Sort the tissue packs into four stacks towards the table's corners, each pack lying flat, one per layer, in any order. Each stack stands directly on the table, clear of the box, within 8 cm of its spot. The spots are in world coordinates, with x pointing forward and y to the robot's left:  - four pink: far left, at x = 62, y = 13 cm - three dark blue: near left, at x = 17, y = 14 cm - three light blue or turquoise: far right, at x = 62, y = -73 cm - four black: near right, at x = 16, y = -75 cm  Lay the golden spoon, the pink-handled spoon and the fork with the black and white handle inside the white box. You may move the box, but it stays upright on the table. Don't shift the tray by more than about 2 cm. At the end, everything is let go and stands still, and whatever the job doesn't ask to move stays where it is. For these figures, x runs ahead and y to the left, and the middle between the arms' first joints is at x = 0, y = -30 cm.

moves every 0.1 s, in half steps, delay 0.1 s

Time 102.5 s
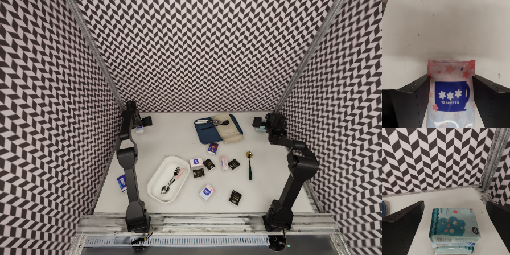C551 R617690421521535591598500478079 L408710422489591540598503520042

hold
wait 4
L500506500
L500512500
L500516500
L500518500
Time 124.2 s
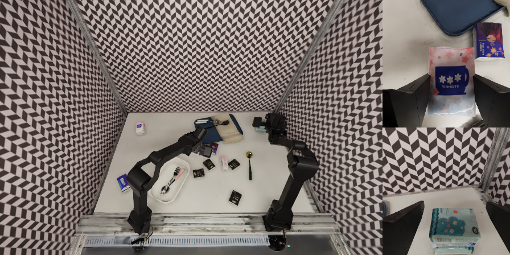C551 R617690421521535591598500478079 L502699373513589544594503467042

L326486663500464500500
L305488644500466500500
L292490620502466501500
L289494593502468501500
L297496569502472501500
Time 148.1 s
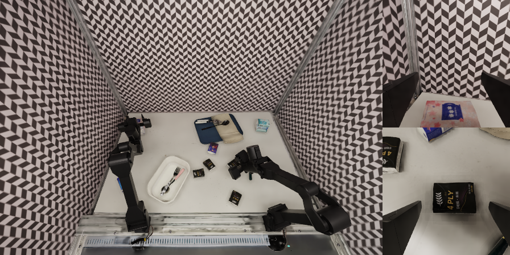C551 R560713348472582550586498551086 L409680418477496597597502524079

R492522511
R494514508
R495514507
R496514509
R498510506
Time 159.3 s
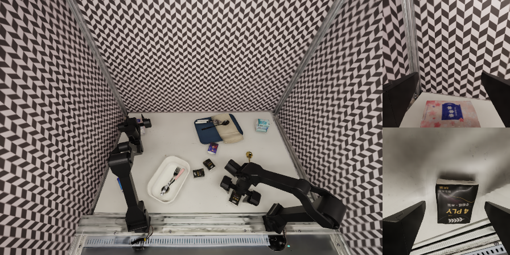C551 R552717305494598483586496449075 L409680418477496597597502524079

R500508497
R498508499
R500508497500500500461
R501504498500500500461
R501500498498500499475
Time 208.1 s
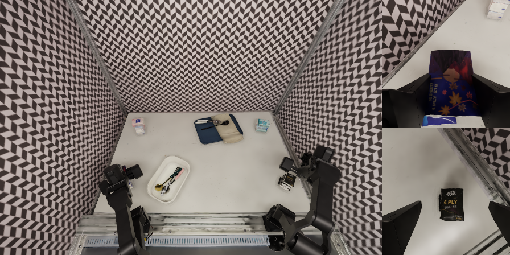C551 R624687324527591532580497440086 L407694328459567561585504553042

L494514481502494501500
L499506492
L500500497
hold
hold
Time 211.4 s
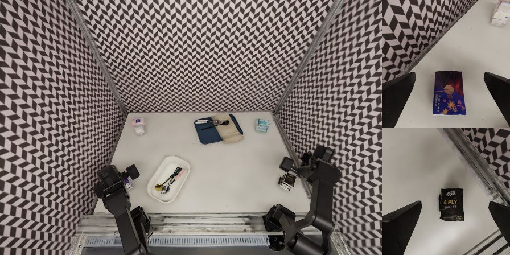C551 R624687324527591532580497440086 L406686324456567560583504556086

L500496500
hold
hold
hold
hold
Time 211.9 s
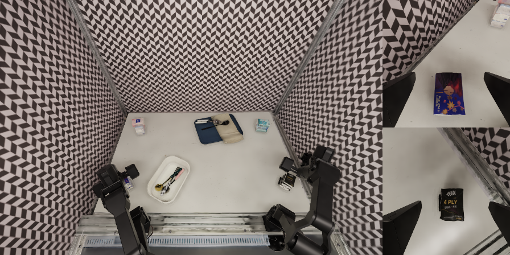C551 R624687324527591532580497440086 L406685324456567560583504556086

hold
hold
hold
hold
hold
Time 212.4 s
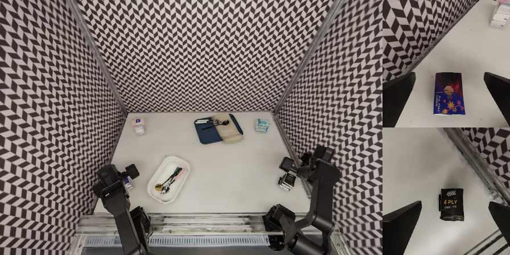C551 R624687324527591532580497440086 L406685324456567560583504556086

hold
hold
hold
hold
hold
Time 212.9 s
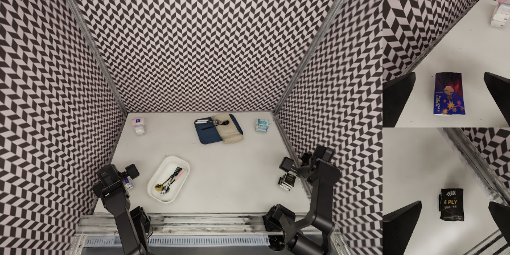C551 R624687324527591532580497440086 L406685324456567560583504556086

done
